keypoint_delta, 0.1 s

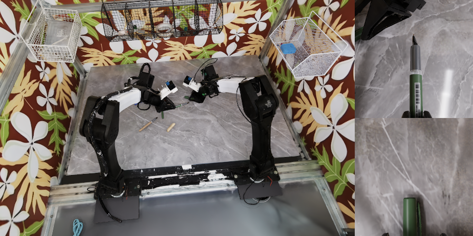R 63 829 628, -56 78 27, 42 -2 91, 42. L -40 763 518, 76 64 8, 33 -28 -90, 10. Camera 857, -2 86 51, 100 2 0

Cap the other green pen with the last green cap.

R499513501500501493504503501 L500500500497503509503497491
